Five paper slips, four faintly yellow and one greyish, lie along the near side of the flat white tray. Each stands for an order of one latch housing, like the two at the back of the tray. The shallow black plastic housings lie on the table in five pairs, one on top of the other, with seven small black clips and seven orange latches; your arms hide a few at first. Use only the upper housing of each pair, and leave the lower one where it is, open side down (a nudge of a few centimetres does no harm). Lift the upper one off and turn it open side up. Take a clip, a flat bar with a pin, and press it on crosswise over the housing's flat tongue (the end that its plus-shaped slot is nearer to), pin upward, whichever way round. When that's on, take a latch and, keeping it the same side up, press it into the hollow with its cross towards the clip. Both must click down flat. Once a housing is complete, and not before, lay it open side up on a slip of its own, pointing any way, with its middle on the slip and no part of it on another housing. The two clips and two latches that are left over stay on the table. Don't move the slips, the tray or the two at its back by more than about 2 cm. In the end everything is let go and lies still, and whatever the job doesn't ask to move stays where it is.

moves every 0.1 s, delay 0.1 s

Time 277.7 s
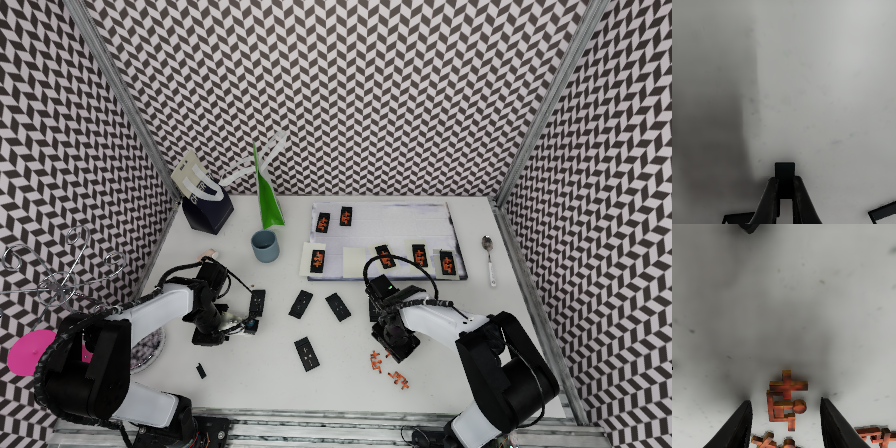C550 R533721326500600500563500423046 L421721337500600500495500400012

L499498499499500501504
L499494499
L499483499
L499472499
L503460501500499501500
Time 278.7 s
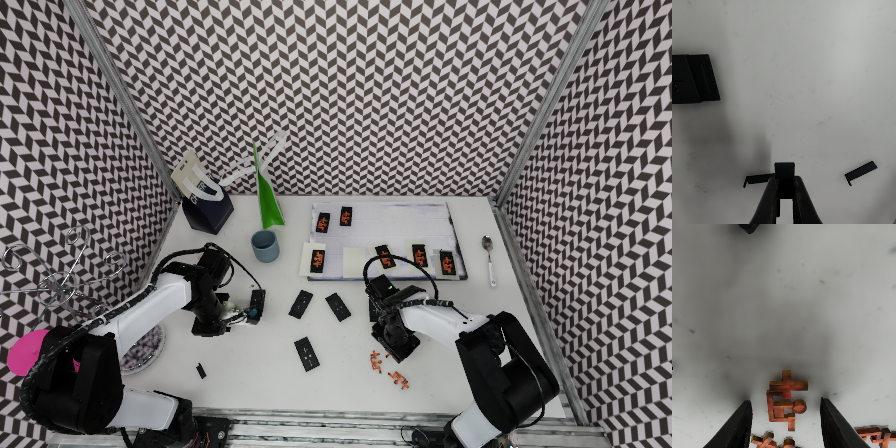C550 R533721326500600500563500423046 L427708337500600500496500400012

L532494496500485501500
L534496498501483501500
L537496500502482501500
L544496502502482500500
L531495505503485500500
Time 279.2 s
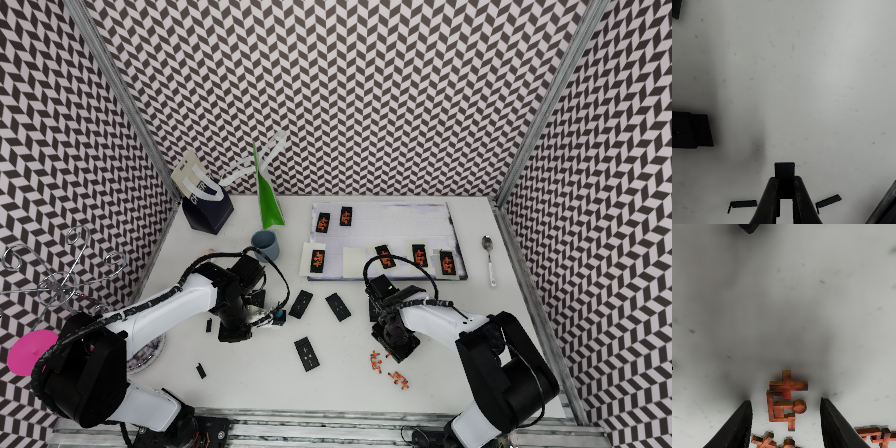C550 R533721326500600500563500423046 L442709333498600497507497400012

L532496506504484499500
L536496505504484499500
L546496504504484499500
L535496505503487499500
L533495505504486499500
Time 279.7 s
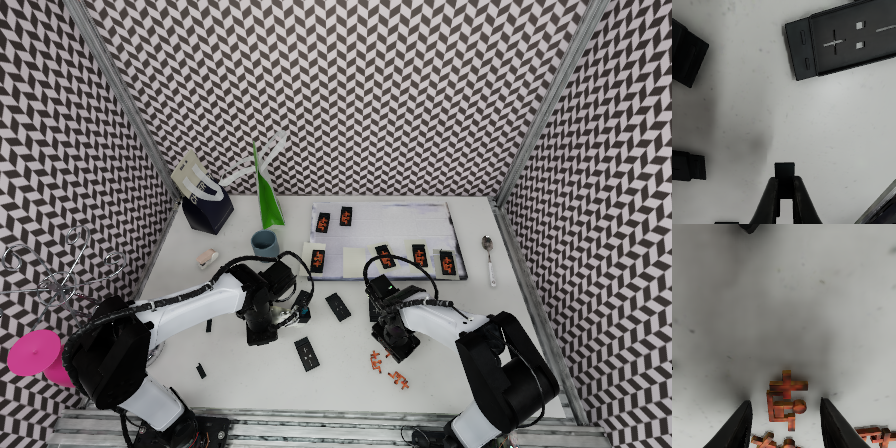C550 R533721326500600500563500423046 L455710332498600497521497402012

L531495504503486499500
L535496503503487499500
L530496503503489499500
L524495504503489499500
L521494504503491499500
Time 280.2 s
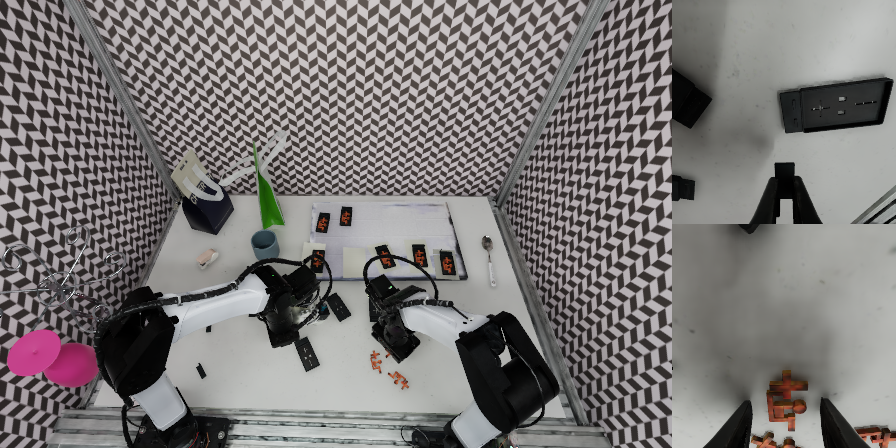C550 R533721326500600500563500423046 L466711331498600497533498405012

L520494504503492499500
L517495503503494499500
L515495503503494499500
L513494503503495499500
L514494504503496499500
